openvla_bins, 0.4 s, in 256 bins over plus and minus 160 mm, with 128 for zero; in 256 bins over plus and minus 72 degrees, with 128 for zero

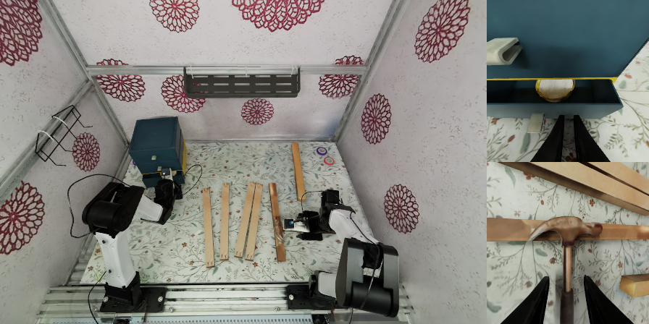R 216 263 848, -40 41 82, 0 -89 45, 50. L -328 103 1009, -15 -38 91, 99 -9 12, 12. Camera 872, 0 -64 -77

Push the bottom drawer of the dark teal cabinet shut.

121 134 140 128 128 128 136 126 122 137 129 128 128 31
